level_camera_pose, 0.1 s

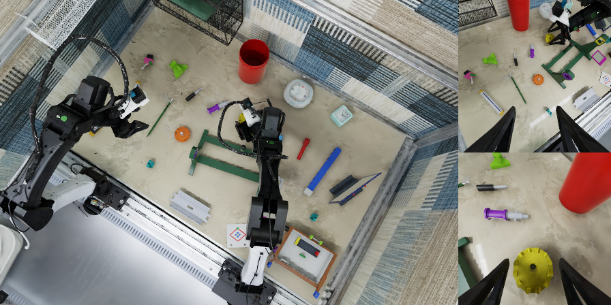R 67 1140 337, -36 71 61, 86 0 51, 76. L -266 946 282, 58 79 20, 47 -12 -88, 61. Camera 1189, 0 98 18, 100 0 0
R517785334464571561586500551076 L434737321558579520547488412061

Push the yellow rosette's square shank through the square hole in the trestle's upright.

R517788334464571561586500551076 L434737320558579520547488412060
